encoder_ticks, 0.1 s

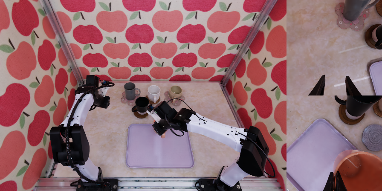R joints 51 94 74 -41 3 7, 265 6 154, 35 34 -87, 68 -73 -1, 6. L joints 4 94 81 -50 9 16, 403 300 178, 45 -13 -88, -27 -96 1, 35. Camera -128 77 882, 64 0 -77, 0 -100 0
2629,3117,2889,1585,2085,2127,6,2088,3118,2970,1483,2150,2230,35

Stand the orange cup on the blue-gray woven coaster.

2574,3156,2979,1597,2064,2076,0,2088,3118,2970,1483,2150,2230,34
